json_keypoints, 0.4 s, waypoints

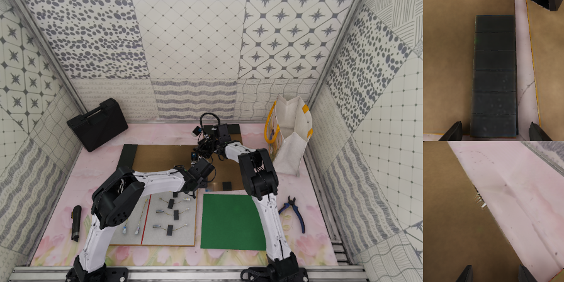R 552 -14 35, 41 72 -56, 88 -48 2, 41. L 387 -10 18, 58 0 -81, -1 -100 -1, 60. Camera -116 -79 896, 63 0 -77, 0 -100 0
{"right": {"points": [503.1, -101.0, 101.9, 525.6, 0.5, 34.5, 579.4, -29.1, 35.8]}, "left": {"points": [316.6, -10.1, 115.2, 386.3, -49.8, 17.5, 387.0, 30.2, 18.2]}}

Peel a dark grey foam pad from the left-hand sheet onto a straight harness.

{"right": {"points": [502.2, -102.4, 67.9, 521.5, -1.8, -1.9, 575.6, -31.0, -1.9]}, "left": {"points": [316.1, -8.6, 114.4, 385.7, -34.9, 16.7, 386.6, 17.0, 17.1]}}
